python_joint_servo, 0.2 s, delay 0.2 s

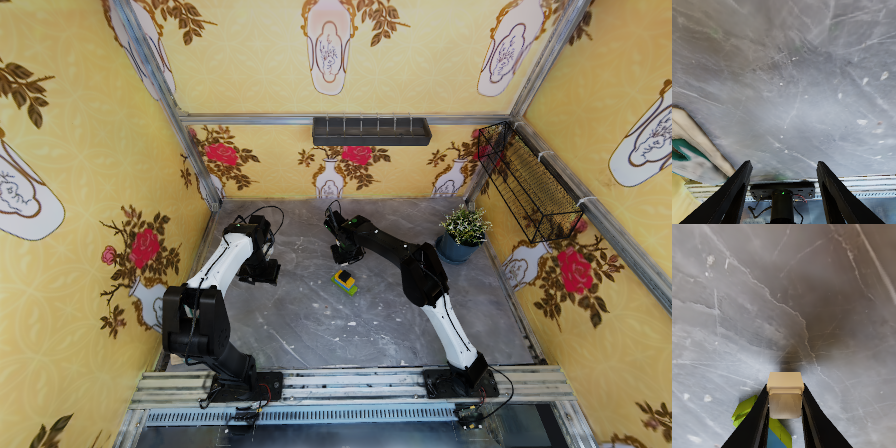R joints 40 138 119 -61 3 22, 401 15 39, 19 7 -98, 30 -95 -1, 30. L joints -6 91 71 -71 0 -1, 271 276 117, -2 0 -100, -9 -100 1, 67. Camera -133 58 885, 64 -1 -77, -2 -100 0
right.servo_j([0.692, 2.412, 2.080, -1.056, 0.052, 0.383])
right.gripper.move(0.030)
left.servo_j([-0.111, 1.594, 1.245, -1.234, -0.002, -0.019])
left.gripper.move(0.067)

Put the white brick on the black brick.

right.servo_j([0.742, 2.317, 2.125, -1.242, 0.118, 0.790])
right.gripper.move(0.000)
left.gripper.move(0.068)
